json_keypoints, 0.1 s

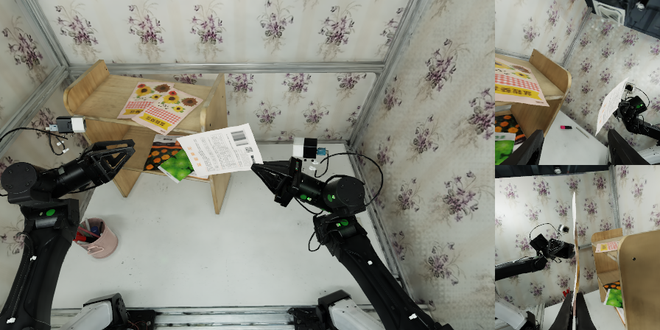R 228 -89 450, 29 91 28, 95 -24 -20, 2. L 277 203 462, 50 -85 17, -80 -38 47, 61. Camera -132 -58 884, 64 -2 -76, -1 -100 1
{"right": {"points": [193.0, -198.6, 416.5, 217.9, -86.3, 452.3, 238.7, -91.7, 447.9]}, "left": {"points": [216.6, 304.8, 442.3, 244.4, 187.5, 481.3, 309.2, 218.3, 442.9]}}

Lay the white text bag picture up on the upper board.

{"right": {"points": [176.5, -202.4, 411.3, 214.2, -92.6, 443.3, 232.6, -100.3, 441.8]}, "left": {"points": [208.4, 323.3, 451.5, 243.7, 205.6, 482.6, 305.5, 242.3, 443.8]}}
